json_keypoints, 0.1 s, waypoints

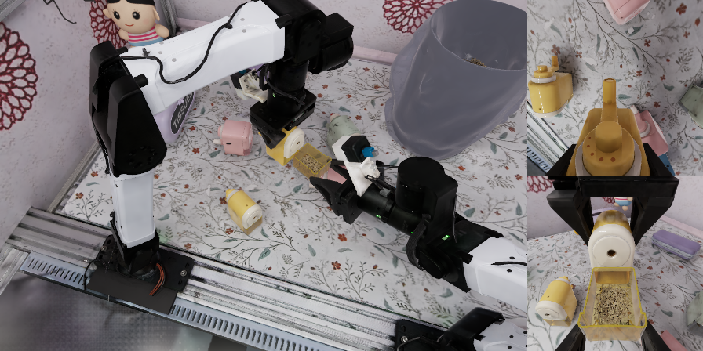R 209 -12 173, 44 84 -31, 89 -46 2, 47. L 260 88 192, 2 6 -100, 89 -46 -1, 47. Camera -134 -5 695, 50 16 -85, 28 -96 -2
{"right": {"points": [156.0, -112.8, 209.6, 179.6, 3.7, 172.4, 238.7, -27.0, 173.4]}, "left": {"points": [257.6, 80.7, 311.3, 290.2, 72.5, 191.3, 230.7, 103.6, 191.8]}}

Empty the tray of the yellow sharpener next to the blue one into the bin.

{"right": {"points": [152.5, -118.7, 199.3, 180.4, -6.3, 158.6, 227.3, -30.2, 158.6]}, "left": {"points": [257.7, 80.0, 311.3, 282.4, 76.3, 191.3, 238.4, 99.7, 191.8]}}
